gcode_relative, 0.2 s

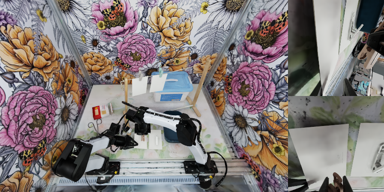R 190 57 72, -5 -3 -100, -1 -100 3, 20. L 128 110 39, -7 -87 -48, 5 -48 87, 30. Camera -156 55 882, 65 -1 -76, -1 -100 0

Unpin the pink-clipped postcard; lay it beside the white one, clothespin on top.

T1 G91 G1 X0.4 Y3.3 Z-13.4 A0.2 B-0.5 C0.0 S9.0
T2 G91 G1 X-2.6 Y10.0 Z3.3 A0.0 B0.3 C-0.8 S30.3
